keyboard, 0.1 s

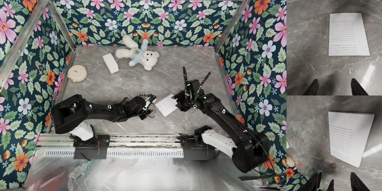R 190 794 381, -41 83 37, 47 54 -70, 50. L 39 842 360, 61 66 44, 57 1 -82, 49. Camera 906, 0 88 47, 100 0 0

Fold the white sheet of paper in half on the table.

R> r3
